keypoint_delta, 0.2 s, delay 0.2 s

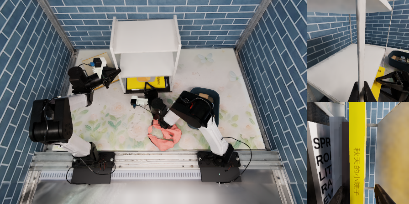R -38 756 491, -31 2 95, -3 -100 1, 43. L -175 618 495, 86 1 50, 50 0 -86, 7. Camera 845, 0 89 46, 100 0 0

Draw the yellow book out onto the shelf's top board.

R501494499498456500500542499 L500500500496500506504500494
